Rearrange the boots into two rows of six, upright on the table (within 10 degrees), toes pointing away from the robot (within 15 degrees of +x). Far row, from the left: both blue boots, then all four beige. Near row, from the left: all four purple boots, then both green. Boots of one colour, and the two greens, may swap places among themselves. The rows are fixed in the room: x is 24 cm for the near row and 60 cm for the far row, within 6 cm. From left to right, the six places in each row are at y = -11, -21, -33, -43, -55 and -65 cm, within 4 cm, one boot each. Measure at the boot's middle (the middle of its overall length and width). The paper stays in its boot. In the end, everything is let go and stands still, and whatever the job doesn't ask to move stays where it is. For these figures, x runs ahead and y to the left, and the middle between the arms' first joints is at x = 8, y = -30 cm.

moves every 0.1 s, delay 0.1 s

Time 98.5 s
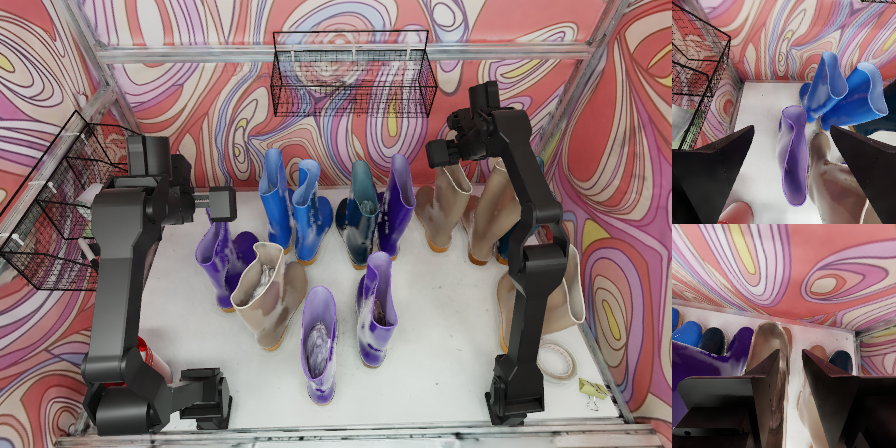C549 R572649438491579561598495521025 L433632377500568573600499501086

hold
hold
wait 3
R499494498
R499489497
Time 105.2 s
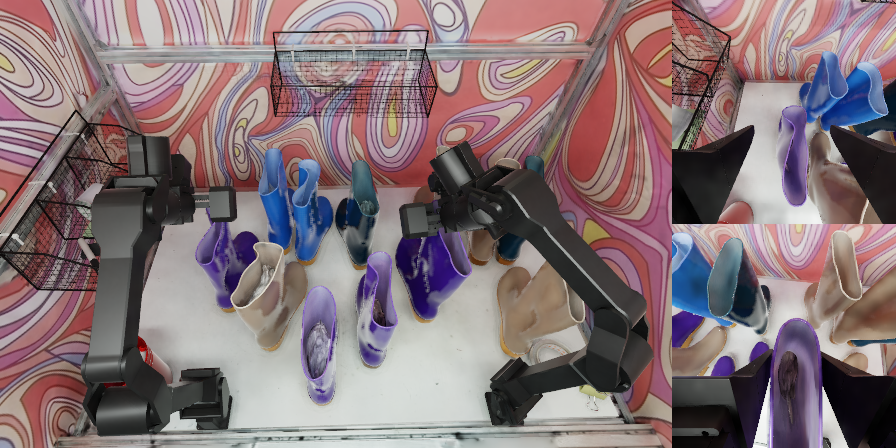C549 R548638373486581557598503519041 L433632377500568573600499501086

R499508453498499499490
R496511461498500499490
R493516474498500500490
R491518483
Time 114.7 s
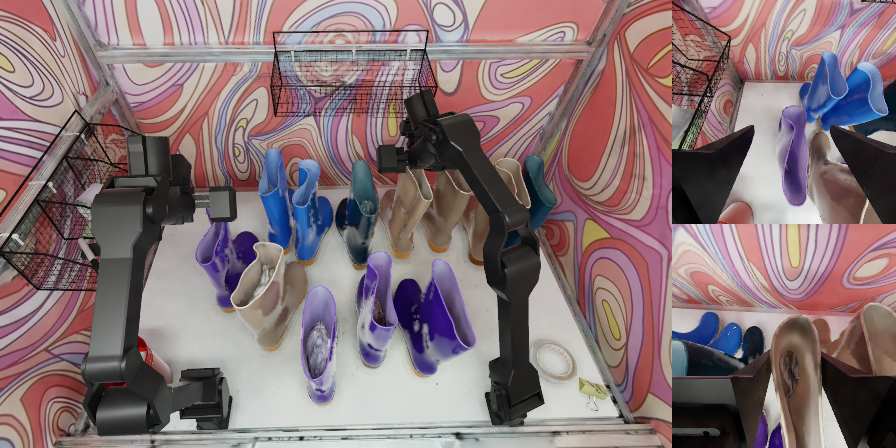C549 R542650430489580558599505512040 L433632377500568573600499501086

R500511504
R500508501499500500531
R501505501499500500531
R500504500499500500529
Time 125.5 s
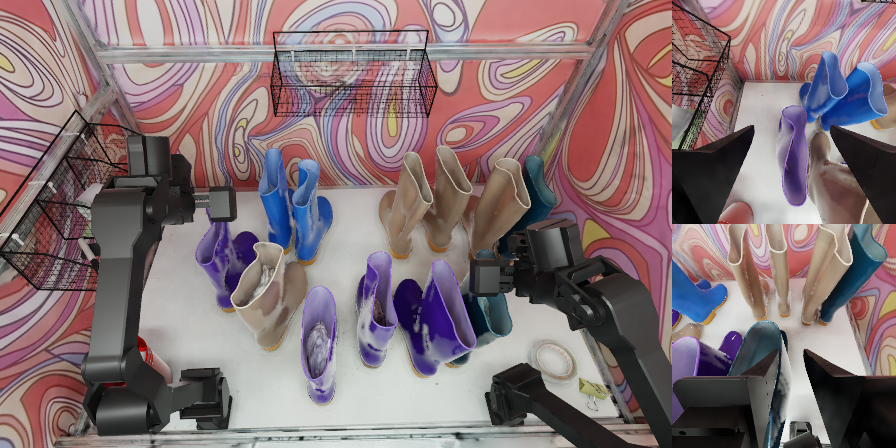C549 R578646353492571570600505506029 L433632377500568573600499501086

R502479496500501500495
R504473497500502500495
R511472508499505499500
R518474519498509498500
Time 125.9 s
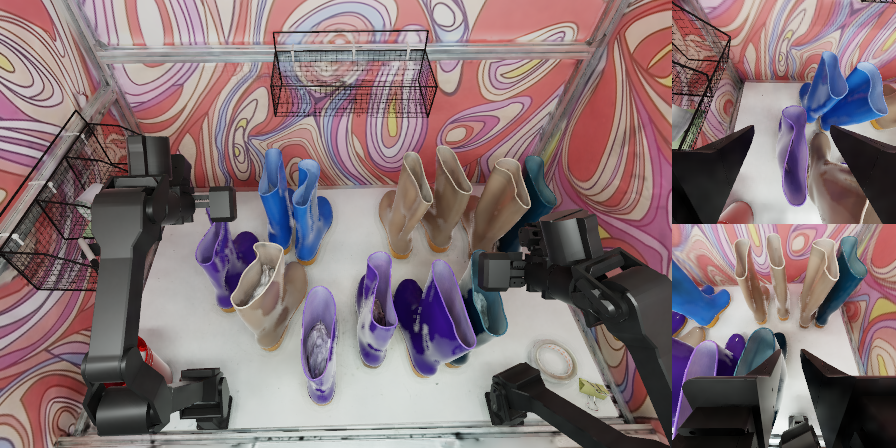C549 R580637352494571571600505503022 L433632377500568573600499501086

R526478536496512497500
R531481548495513496500
R535486556496512497500
R534489559497509498500
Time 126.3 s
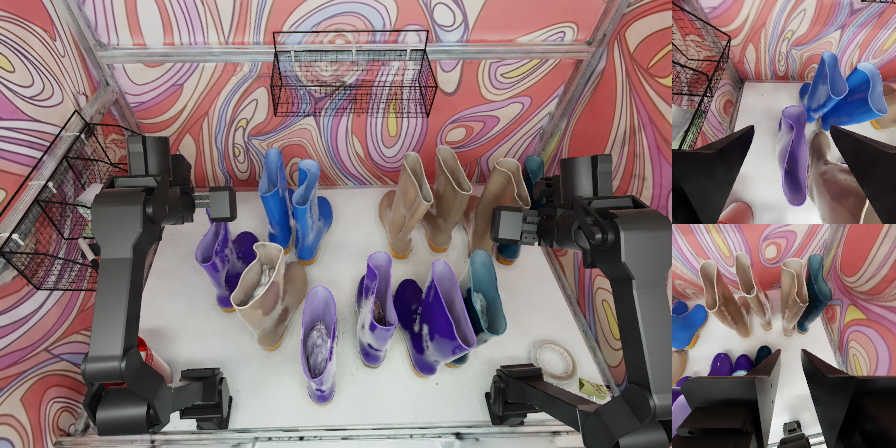C549 R590630368509575565599500487023 L433632377500568573600499501086

R535492560498507499500
R534496561499505499500
R535500561499504498500
R534505561499504498500
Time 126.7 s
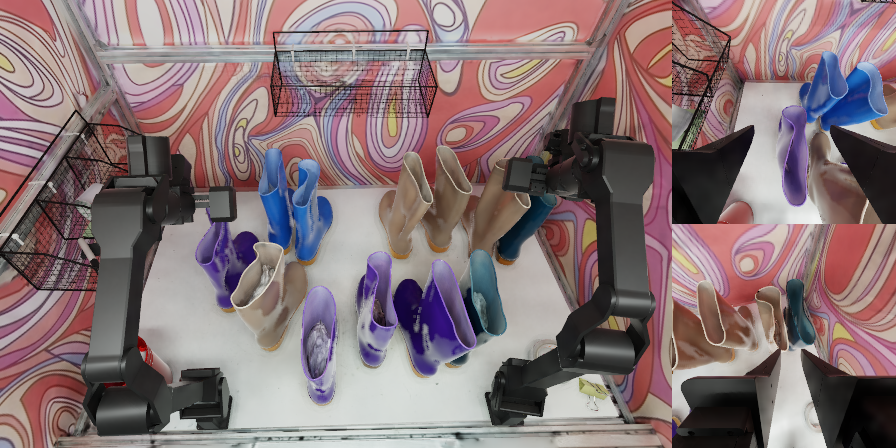C549 R605628393516578561597497477023 L433632377500568573600499501086

R532510557500503497500
R530513553500503497500
R524517542499502497500
R518520531499503497500
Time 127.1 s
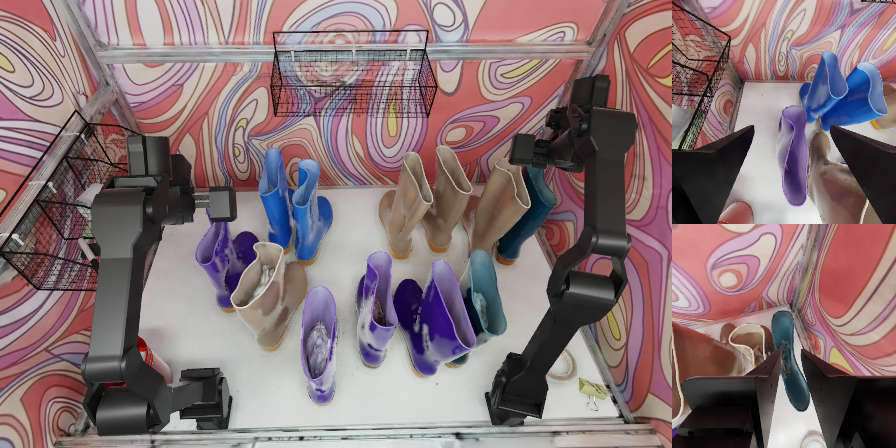C549 R617634415521578559596494474023 L433632377500568573600499501086

R511517519499502497500
R507513511
R503506504
R501502502
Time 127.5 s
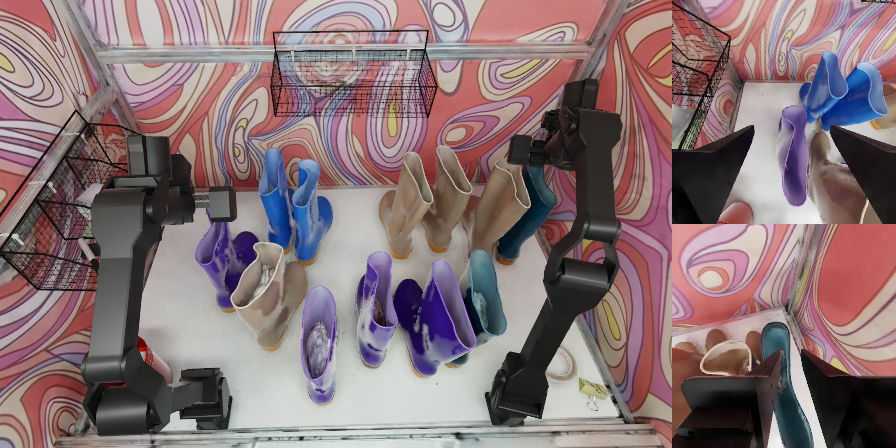C549 R621640422525578557595491472023 L433632377500568573600499501086

hold
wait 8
R502503502
R504506503
R505512504
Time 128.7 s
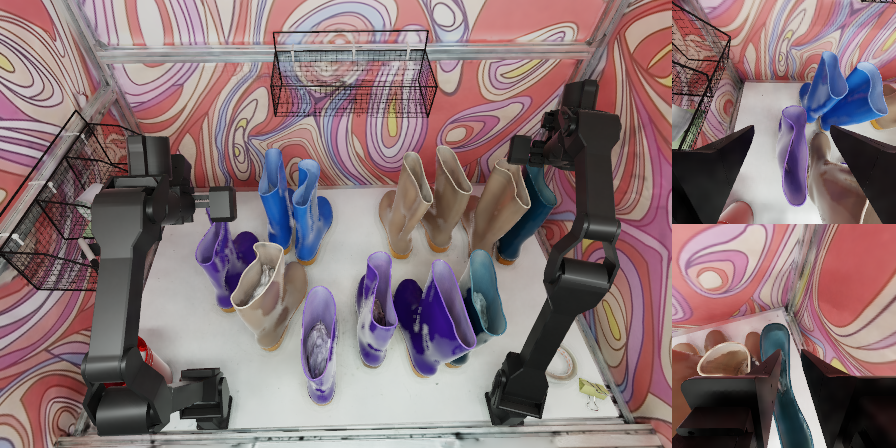C549 R622641423525578558595490472023 L433632377500568573600499501086

R505517504499500499500
R504518504
R503517503
R502513502
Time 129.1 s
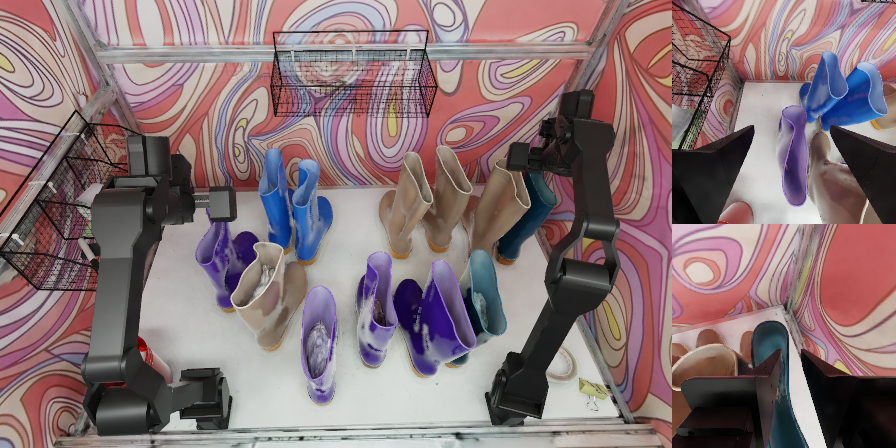C549 R624647424525578557595490472023 L433632377500568573600499501086

R502509502
R500505501500500500477
R500502500500500500477
R500500500500500500491
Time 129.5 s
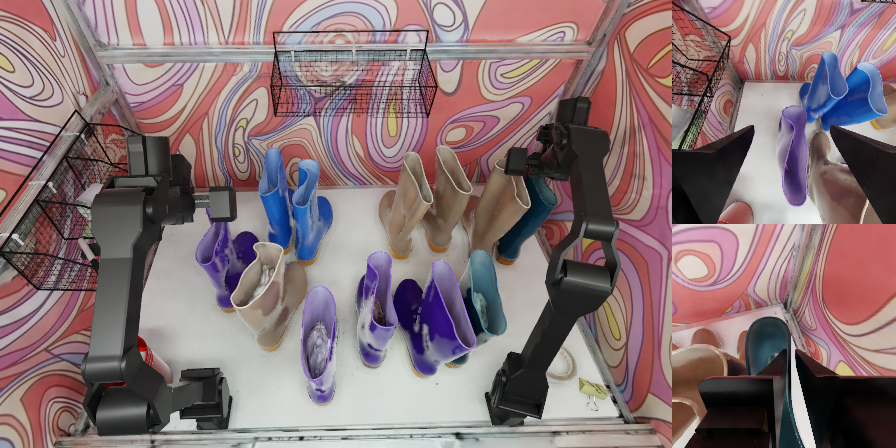C549 R624651425525578557595490472006 L433632377500568573600499501086

hold
hold
hold
R501496500
R500492500
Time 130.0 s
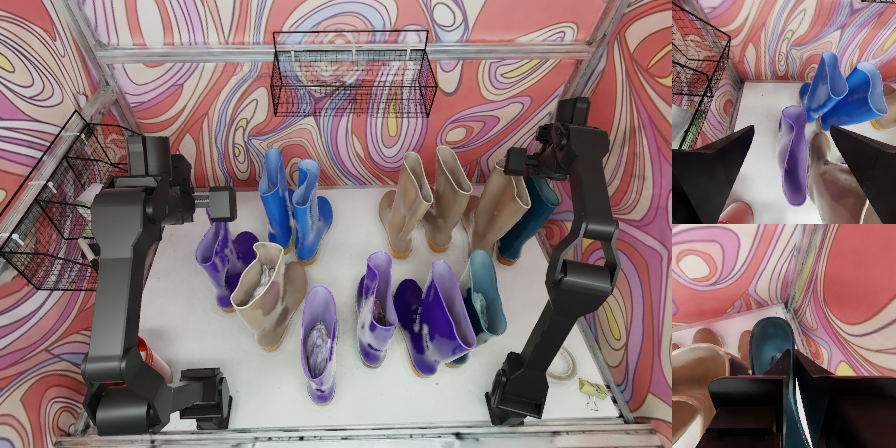C549 R624651425525578557595490472002 L433632377500568573600499501086

R500488500
R499486500501500501498
R499490501
R499494500
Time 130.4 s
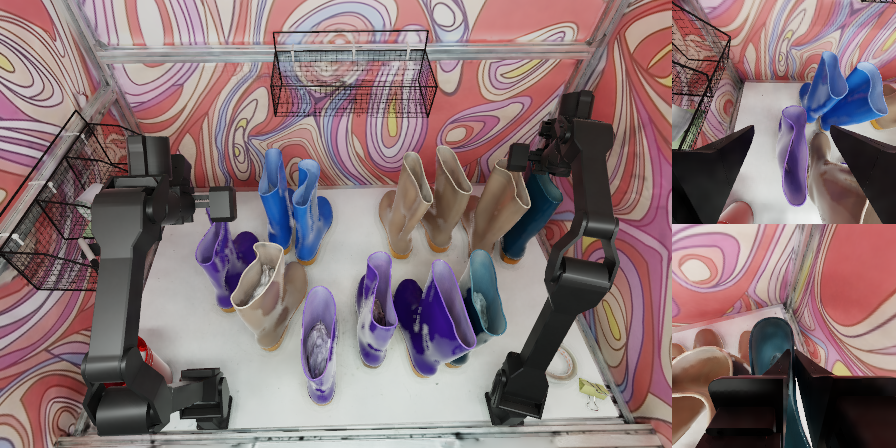C549 R624648425525579556595490472002 L433632377500568573600499501086

R499498500
R499498501
R499498501
R499498501
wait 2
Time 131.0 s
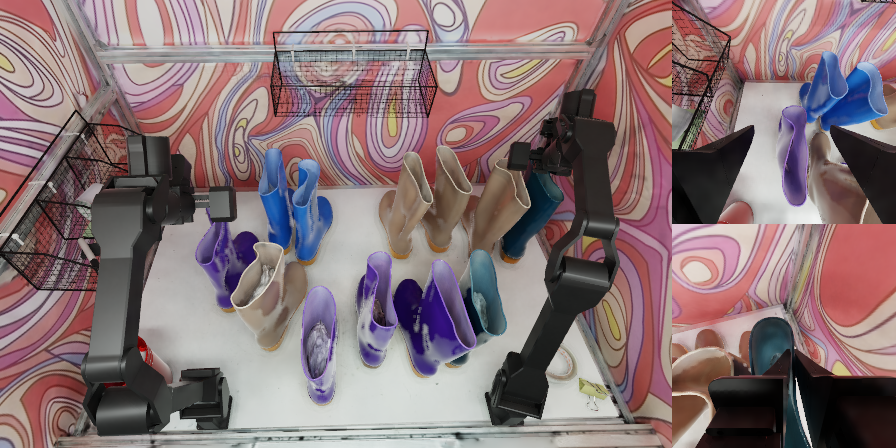C549 R624647425525579556595490472002 L433632377500568573600499501086

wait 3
R500499497500501499498
R501498494
R502496488500504499498
R502494483501506498498
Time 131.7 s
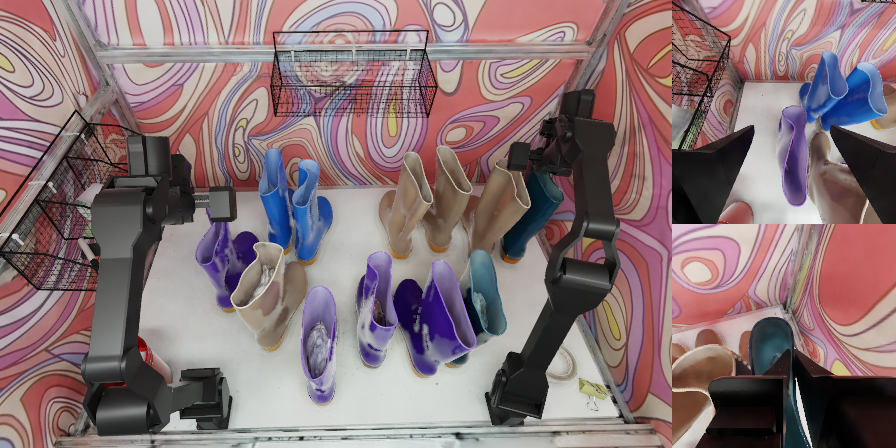C549 R624646423526578556595490471002 L433632377500568573600499501086

R502493473501507498498
R501493467501507499498
R498493456501506500498
R495493447501505501498
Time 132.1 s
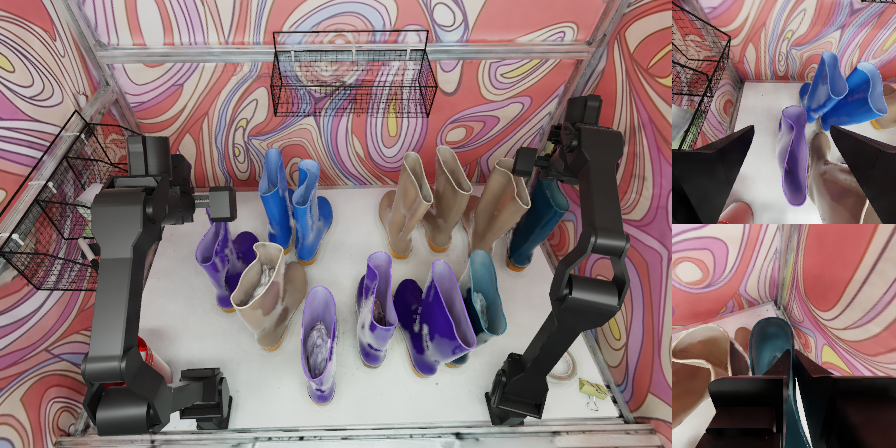C549 R625643412533577555592488462002 L433632377500568573600499501086

R488496443500501501498
R484498441500498501498
R477500442500494501498
R474501443499492501498
